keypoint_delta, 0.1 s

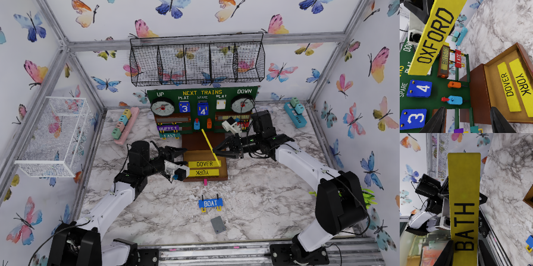R 46 697 399, -97 22 -12, 19 96 19, 29. L -76 742 404, 80 36 48, -5 84 -54, 51. Camera 945, -2 82 57, 100 2 0

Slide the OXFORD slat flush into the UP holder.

R474487491501503517496483501 L485496501525462497516441477
